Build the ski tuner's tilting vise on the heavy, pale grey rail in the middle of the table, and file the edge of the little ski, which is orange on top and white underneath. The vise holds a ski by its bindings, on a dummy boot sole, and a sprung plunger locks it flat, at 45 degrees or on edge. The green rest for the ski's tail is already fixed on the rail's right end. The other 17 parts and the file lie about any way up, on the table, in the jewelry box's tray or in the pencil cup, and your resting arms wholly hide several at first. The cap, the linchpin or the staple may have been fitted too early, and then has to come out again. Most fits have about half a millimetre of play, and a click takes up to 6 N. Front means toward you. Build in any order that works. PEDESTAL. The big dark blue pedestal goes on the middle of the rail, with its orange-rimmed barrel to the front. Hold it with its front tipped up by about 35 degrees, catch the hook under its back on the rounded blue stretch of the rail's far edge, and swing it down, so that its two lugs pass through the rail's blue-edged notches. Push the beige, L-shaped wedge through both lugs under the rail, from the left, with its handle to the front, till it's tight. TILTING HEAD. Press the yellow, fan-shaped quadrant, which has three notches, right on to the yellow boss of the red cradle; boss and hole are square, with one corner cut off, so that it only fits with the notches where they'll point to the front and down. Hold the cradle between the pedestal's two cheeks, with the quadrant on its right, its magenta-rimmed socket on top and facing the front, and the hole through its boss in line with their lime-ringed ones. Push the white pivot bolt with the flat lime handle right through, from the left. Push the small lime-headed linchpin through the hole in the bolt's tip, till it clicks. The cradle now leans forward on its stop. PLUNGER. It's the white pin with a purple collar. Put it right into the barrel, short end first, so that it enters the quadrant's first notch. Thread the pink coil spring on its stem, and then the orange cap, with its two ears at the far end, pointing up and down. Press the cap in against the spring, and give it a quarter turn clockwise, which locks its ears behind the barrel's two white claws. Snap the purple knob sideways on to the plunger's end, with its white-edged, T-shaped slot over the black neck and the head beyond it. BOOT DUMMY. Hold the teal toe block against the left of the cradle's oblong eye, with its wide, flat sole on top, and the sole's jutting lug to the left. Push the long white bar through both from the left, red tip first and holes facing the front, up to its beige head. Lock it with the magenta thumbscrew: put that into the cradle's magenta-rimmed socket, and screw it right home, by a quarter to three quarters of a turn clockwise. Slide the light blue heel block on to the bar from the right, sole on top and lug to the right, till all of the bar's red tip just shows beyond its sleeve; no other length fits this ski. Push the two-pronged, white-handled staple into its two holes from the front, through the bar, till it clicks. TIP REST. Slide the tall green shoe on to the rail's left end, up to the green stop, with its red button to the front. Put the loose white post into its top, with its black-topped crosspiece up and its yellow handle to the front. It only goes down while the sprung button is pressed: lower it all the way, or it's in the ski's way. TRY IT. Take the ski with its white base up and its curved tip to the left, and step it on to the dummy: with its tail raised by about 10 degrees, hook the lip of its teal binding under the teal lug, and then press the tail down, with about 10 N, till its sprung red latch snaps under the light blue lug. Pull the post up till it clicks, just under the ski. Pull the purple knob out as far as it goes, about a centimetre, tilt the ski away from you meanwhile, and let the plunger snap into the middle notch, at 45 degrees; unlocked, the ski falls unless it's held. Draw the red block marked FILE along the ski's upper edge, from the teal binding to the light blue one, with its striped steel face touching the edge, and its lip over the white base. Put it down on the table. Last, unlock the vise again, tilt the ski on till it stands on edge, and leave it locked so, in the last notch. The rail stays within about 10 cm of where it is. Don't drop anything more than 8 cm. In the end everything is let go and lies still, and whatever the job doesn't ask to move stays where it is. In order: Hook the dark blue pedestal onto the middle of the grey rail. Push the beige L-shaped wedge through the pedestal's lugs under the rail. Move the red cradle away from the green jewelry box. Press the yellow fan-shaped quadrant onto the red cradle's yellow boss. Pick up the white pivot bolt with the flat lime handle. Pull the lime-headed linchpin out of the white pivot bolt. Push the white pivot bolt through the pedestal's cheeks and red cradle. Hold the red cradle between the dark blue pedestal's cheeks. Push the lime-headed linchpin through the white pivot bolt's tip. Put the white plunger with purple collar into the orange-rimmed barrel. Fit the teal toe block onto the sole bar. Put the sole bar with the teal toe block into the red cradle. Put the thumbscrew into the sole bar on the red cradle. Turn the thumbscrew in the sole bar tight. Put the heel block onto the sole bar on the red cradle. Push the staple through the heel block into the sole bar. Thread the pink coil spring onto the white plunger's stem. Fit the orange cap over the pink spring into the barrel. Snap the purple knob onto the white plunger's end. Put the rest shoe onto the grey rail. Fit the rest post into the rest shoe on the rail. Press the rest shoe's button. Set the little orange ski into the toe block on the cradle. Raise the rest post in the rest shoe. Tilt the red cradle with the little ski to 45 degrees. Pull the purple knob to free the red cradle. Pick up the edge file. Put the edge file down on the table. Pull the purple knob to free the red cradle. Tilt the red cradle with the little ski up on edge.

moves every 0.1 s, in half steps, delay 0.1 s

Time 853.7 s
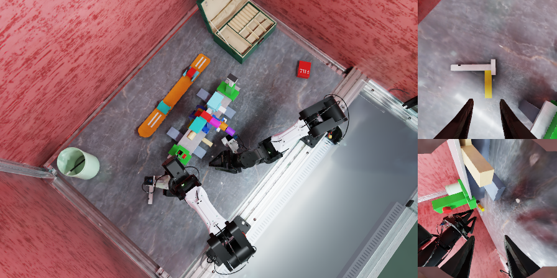C578 R502817291411544486546587483047 L455818274451587505505497600041

L498498506
hold
hold
hold
hold
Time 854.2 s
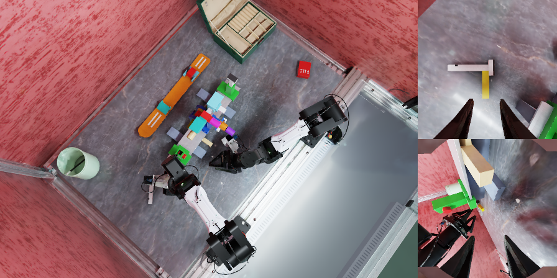C578 R502817291411544486546587483047 L455818275451587507505495600041

L490520499
L483534501496498499500
L479544501
L482538503
L484528503
L487522502
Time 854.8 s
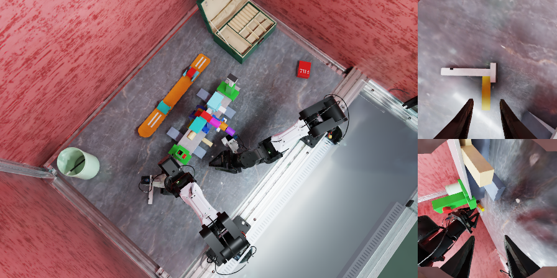C578 R502817291411544486546587483047 L451824276452588504502496600041

L492524499
L497520497
L500522494494504498500
L501524492494504498500
L501528492494504498500
